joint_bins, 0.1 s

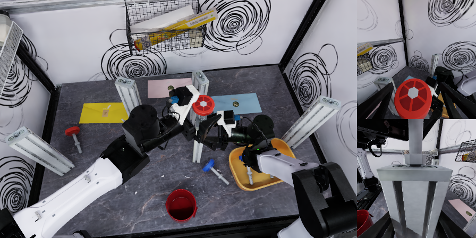R joints 15 100 43 63 -68 6, 336 -56 235, 13 99 4, 99 -13 1, 61. L joints -44 86 71 15 13 1, 332 -63 384, 55 -84 -1, -84 -55 -1, 92. Camera 15 4 865, 50 1 -87, -1 -100 -1

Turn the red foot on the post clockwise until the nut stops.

128 128 128 128 128 128 107 121 129 129 128 106 128 255
